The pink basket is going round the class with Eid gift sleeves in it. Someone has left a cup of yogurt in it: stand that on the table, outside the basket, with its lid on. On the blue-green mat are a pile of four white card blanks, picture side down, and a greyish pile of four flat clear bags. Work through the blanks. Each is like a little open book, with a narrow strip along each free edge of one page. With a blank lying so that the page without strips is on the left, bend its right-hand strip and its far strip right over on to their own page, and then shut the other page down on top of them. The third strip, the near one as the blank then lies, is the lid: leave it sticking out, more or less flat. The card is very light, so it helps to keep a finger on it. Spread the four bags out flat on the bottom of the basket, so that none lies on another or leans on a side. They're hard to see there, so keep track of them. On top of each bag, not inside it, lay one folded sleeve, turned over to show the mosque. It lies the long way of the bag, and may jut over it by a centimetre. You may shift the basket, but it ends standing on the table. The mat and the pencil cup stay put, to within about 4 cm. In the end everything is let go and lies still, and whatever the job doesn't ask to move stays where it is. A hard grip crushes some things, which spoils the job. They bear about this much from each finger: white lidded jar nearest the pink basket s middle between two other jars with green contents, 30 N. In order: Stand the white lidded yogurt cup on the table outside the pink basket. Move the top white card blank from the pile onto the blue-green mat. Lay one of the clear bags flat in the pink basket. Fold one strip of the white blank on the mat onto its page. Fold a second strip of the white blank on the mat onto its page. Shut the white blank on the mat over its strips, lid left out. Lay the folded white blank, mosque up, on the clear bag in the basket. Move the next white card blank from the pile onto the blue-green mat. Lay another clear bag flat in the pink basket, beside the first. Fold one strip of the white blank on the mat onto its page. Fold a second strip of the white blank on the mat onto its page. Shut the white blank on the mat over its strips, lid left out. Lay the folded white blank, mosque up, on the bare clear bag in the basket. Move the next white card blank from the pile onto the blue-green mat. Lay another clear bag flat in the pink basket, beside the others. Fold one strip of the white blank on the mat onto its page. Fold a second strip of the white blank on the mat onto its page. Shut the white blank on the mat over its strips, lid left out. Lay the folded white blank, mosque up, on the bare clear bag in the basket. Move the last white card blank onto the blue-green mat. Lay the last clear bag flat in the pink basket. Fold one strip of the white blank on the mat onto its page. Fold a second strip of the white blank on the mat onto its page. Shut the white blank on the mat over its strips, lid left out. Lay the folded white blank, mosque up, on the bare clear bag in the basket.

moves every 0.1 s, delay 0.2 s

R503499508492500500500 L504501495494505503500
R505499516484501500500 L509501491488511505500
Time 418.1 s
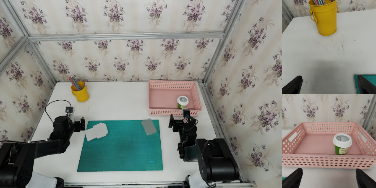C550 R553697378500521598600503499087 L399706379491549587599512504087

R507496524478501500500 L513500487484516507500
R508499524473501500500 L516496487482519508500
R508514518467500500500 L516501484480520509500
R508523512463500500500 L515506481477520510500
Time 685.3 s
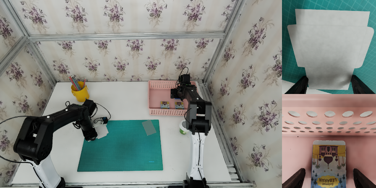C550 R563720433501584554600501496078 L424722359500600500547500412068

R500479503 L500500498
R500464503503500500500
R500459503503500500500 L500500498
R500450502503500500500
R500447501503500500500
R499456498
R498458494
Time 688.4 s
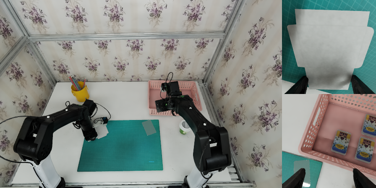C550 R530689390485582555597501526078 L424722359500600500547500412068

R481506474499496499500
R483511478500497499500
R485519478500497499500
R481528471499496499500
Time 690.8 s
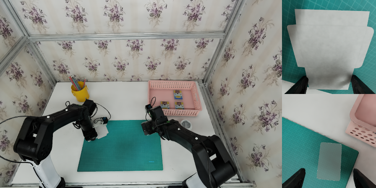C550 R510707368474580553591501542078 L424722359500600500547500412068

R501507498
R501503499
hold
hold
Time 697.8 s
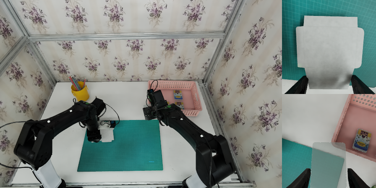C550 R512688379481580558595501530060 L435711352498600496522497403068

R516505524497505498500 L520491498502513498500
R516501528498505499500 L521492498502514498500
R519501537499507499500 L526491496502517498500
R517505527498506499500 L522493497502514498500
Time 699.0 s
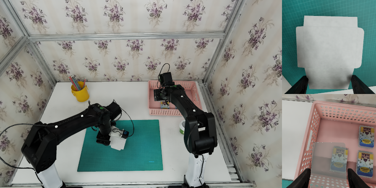C550 R528689409493581558599501510060 L454707346498600499480499402068

R521510523496508499500 L520500495499514499500
R519510521496508499500 L519500495499513499500
R519508526497508499500 L521499495499514499500
R518510522497507499500 L522499495499513499500
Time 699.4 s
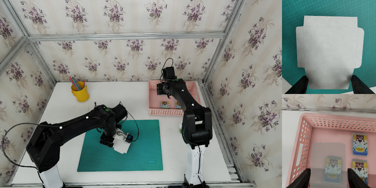C550 R534689419497581559600501504060 L460707344498600499467499406068

R516511513496507499500 L517500496499510500500
R511511505496505499500 L516500497499510500500
R506510500496504499500 L515500496499510500500
R504510498496503499500 L515500496499510499500
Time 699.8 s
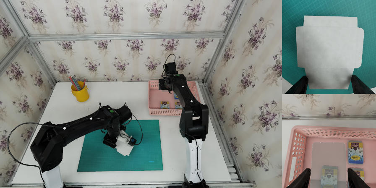C550 R538689427500580559600501499060 L465707342498600499457499410068

R503509499497502499500 L514500497499509499500
R503510499497502499500 L514501497499508500500
R503510499497502500500 L514501497499508500500
R503509499497502500500 L514501497499508500500
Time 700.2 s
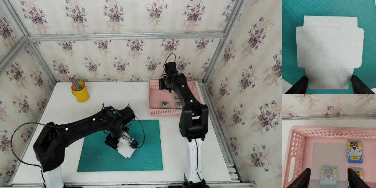C550 R538689427500581559600501498060 L468706341498600499449499414068

R502505499 L512501497499507500500
R502501500 L509500499499504500500
R502498500 L506501500499503500500
R501498501 L505501500
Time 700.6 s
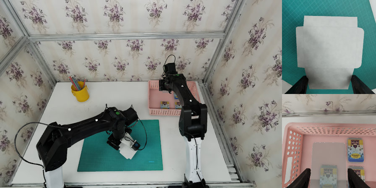C550 R539692427501583556600501497060 L471706340498600499444498417068

L504501501
L505501501
L504502500
L503501499
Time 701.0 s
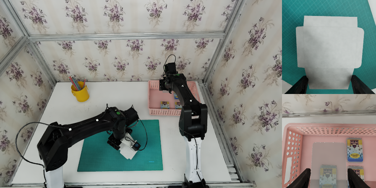C550 R539692427502583556600501496060 L471706340498600499443498418068

L502500499
hold
hold
hold
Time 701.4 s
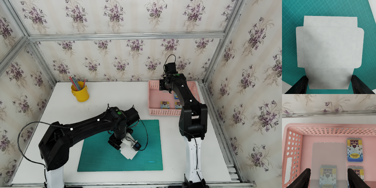C550 R539692427502583556600501496060 L472707340498600499442498418068

hold
R499513506 L499506502
R498527511 L498511504
R498540517 L497516505
R498534514 L497514505
R498535513 L495518505
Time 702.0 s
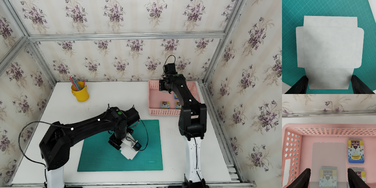C550 R539695428502583556600501496060 L473707340498600498442498419068

R499531513 L494519507
R498530513 L493520507
R499534509 L493522509
R500533504 L494522509
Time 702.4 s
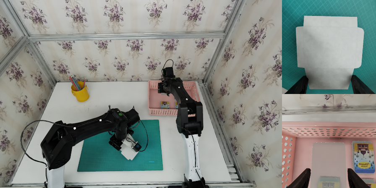C550 R538705432502583556600500496060 L472711341498600498441497419068

R500528501 L494521509
R500523501 L494518507
R500520502 L495514506
R500519501 L495511505
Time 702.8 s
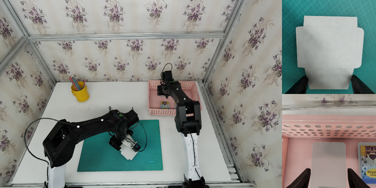C550 R538713434502583556600500496060 L471717342498600498441497419068

R500520500 L495510504
R500519498 L494510503
R500518499 L493510503
R500518499 L493511503
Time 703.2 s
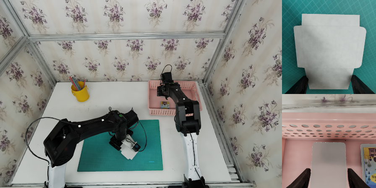C550 R538715435502582557600501496060 L471718343499600499441498419068

R500517499 L493510503
R501514498 L493509502
R501511498 L494507501
R500509498 L494507501
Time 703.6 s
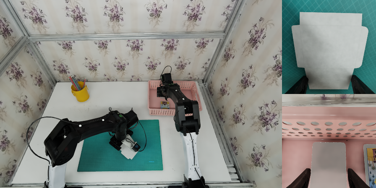C550 R538718435502582557600501496060 L471719344499600499441498419068

R500509498 L494506501
R500509497 L494506501
R500509497 L494505501
R500508497 L497503501
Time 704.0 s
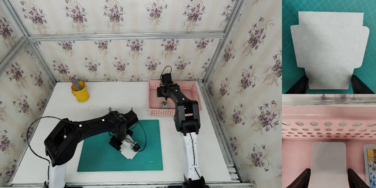C550 R538718436502582557600501496060 L471720344498600499441498419068

R500504499
hold
hold
hold
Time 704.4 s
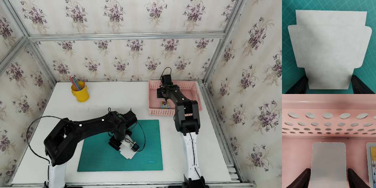C550 R538720435502583556600500496060 L470721344498600498442498419068

hold
L499500500500500500514
L499500500500500500512
L499500500500500500507
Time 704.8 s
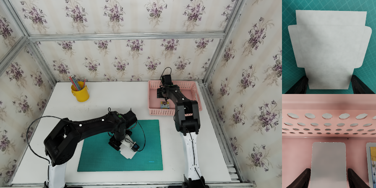C550 R538720435502583556600500496060 L470721344498600498442498419071

hold
hold
hold
R500500500500500500514 L500490501502500498500
R500500500500500500505 L500481501505500496500
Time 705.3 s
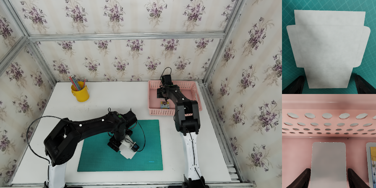C550 R538720435502583556600500496060 L470721344498600498442498419081

R500499500500500500514 L501473500507500494500
R500499500500500500509 L502465501510500492500
R500485500501500500508 L505466500514500490495
R500470500 L506473498516501489495
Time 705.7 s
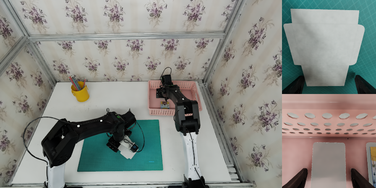C550 R538720435502583556600500496074 L469719343500600500442500419081

R500463500 L505481497515500490494
R500447502503500500500 L509485497516500489494
R499435504505500500500 L511486498519499486494
R499435503505500500500 L512486499518499487494
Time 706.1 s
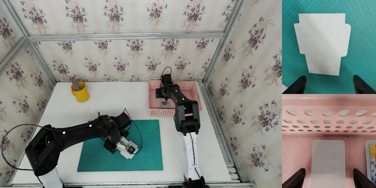C550 R538719434502584554600500496078 L467714341508599510441513420073

R499429500506500500500 L513483499520499485494
R499425498506500500500 L516481501522498483494
R498431496506500500500 L514483501519498484494
R492438485503496499500 L515481501520498484494
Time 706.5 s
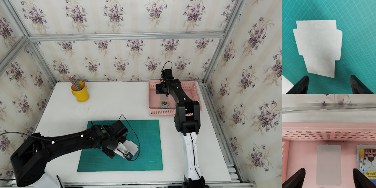C550 R538709435502584555600500496078 L467714336516596522441527424065

R486448470499492499500 L517480503521497482494
R486457469498492498500 L515482502519497484494
R479466463496489498500 L515481503518497483494
R474474460495487498500 L517479506519497482494
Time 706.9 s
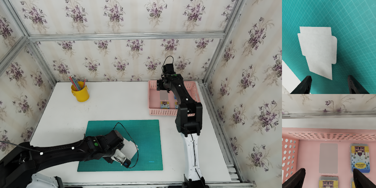C550 R538698432502584555600500498078 L467715332526590535443543430056

R472480454493486498500 L516480503519497482494
R472479453493485499500 L517485506516497485494
R472476453494485499500 L519489511512496487494
R473475454495485499500 L520494514509496489494
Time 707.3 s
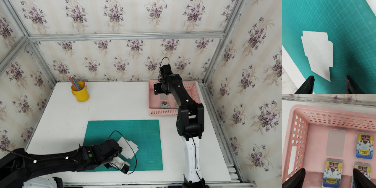C550 R532697421498588547600498509078 L468715330534582545447557437047

R473476453495485499500 L517495511506497491494
R473478452494485499500 L513493508505497492494
R474480452493485499500 L512488506505498492494
R475481451493485499500 L511487506504498493494
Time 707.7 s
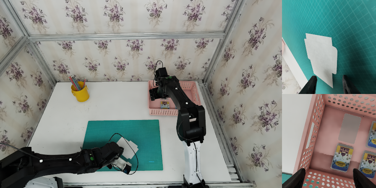C550 R524695408493592539597498522078 L470717331537579550450562440039

R476482450493485499500 L509488505504498494494
R476482449493485499500 L508489504504498494494
R476483449493485499500 L507490504503498495494
R476485450492485499500 L505492503502498496494
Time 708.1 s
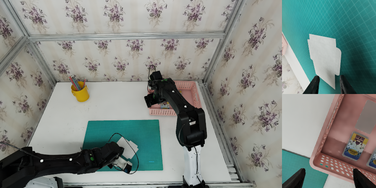C550 R517695395490595529593499535078 L471716332539577551452564440030

R477488450492485499500 L502494502501499498494
R479493450492486499495 L502495501501499498494
R480497449492486499495 L502496500501500499494
R480498450493486500494 L501497500501500499494
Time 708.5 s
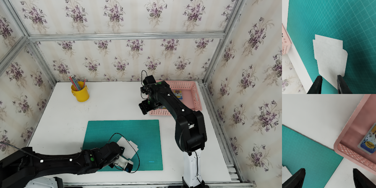C550 R509695383489597519588501548077 L473715333540575553455567441022

R479498452493486500494 L501498500500500500494
R479499454494487500494 L500499500500500500494
R479499455494487500494 L500500500500500500495
R480500454494487500494 L500500500500500500495
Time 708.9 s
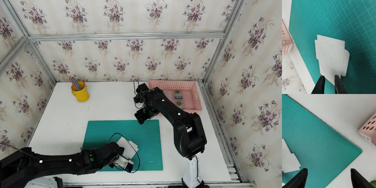C550 R503700369489599508581504559069 L473714333541574554455568441013

R480500455494487501494
R480499455494487501494
R479499458494487501494
R481499462494488502494
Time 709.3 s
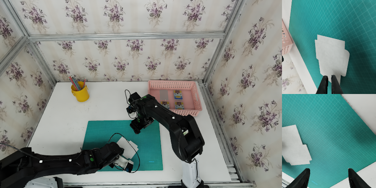C550 R496705356491600499573507568061 L473714333541574554455568441004

R484498467495489502494
R488499471495491501494
R492496479496493501494
R493499486497495501494
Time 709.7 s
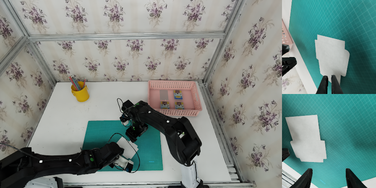C550 R490708347492599492565512575053 L473714333541574554455568441004

R496503490498497501494
R496506492498498500494
R496508491498498500494
R495507492498498500494
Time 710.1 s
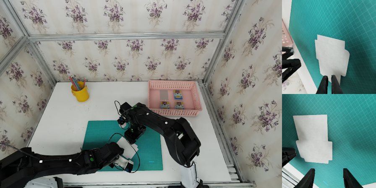C550 R488709344491599491562513577044 L473714333541574554455568441004

R496507492497498499494
R496507493497498499494
R497506493497499499494
R497502493498499500495
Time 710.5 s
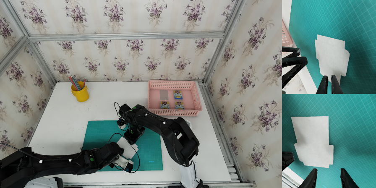C550 R487712344491599491561513578036 L473714333541574554455568441004

R498499492
R499499491
R500498491
R500497491
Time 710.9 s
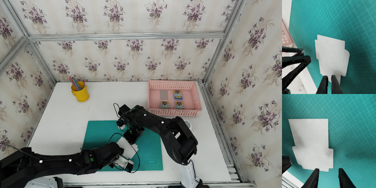C550 R486714345490599491561513578031 L473714333541574554455568441004

R500497491
R501497492
R502497493
R502498496
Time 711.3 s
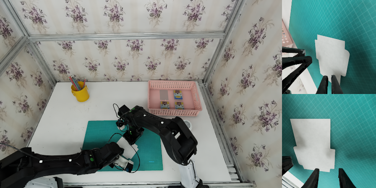C550 R486714344490599490561514578031 L473714333541574554455568441004

R502498498
R501498499
R500498500
R500498500
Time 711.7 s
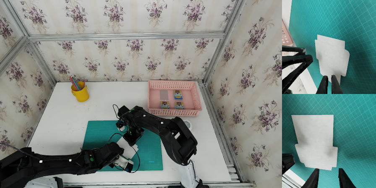C550 R486714342491599488560515578031 L473714333541574554456568441004

R499498501
R499498501
R499498501
R499498501
R499498501
R499498501
R499498501
R500498501
R500498501
R500498501
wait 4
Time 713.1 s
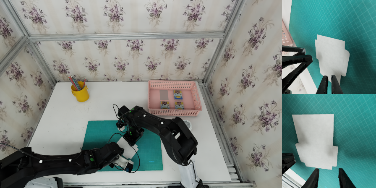C550 R486713342491599488561515578031 L473714333541574554456568441004

hold
R498507502 L503506502
R497512503 L505511503
R497513503 L505512503
R496517503500499499500 L504514503
R497521502 L504512503
R497523501 L504512503
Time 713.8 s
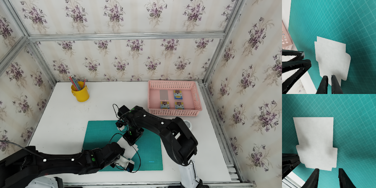C550 R486713343490599489560515578031 L474716334541573554456568441004

R498524500498499498500 L502512502
R500524500498499497500 L502512502
R500522500498499497500 L502512502499499501500
R500520500498499498500 L501512502
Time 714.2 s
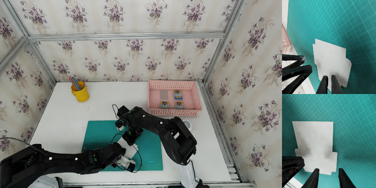C550 R485715344489599490560514579031 L475718334541573554456568442004

R500521500498499498500 L501512502
R500521500498499497500 L502510502
R500520499498499497500 L502508502
R501519499497499497500 L501506502
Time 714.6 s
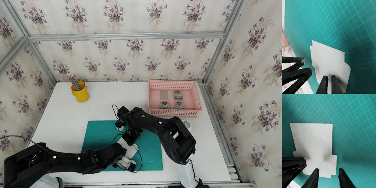C550 R484716344489599491560514579031 L476720335541574554456568441004

R501517499498499498500 L501505501
R501516499498499498500 L500505501
R501516499498499498500 L500505501
R501516498498499497500 L500505501
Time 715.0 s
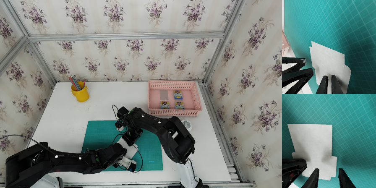C550 R484717344489599490560514579031 L476720335541573554456568441004

R502514498498499497500 L499505500
R501509498 L499504500
R501503499 L498504499
R501503499 L498504499
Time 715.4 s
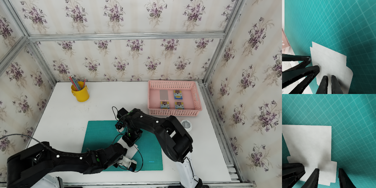C550 R484720344491599489560515578031 L477721335541573555457569441004

R497503495 L498504498
R494502491 L498504498
R491502487 L498504498
R488501483 L498504498
R487498483 L498504498
R488495483496500503500 L498504499
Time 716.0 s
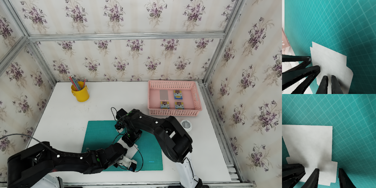C550 R484721344493599491560511579031 L477721335541573555457569441004

R488491483495500504500 L498504499
R487488482495500504500 L498504498
R487487482495500504500 L498504498
R487485482494500504500 L497504498
